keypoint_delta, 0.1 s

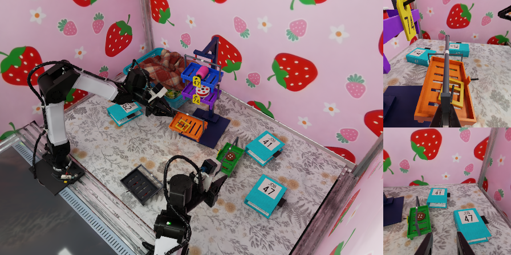R 81 797 492, 71 17 68, 69 0 -72, 29. L -84 855 807, 85 20 -48, -49 1 -87, 8. Camera 1025, -1 76 65, 100 1 0

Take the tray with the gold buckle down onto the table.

R500500500497500503503500497 L490511483505502508497502495
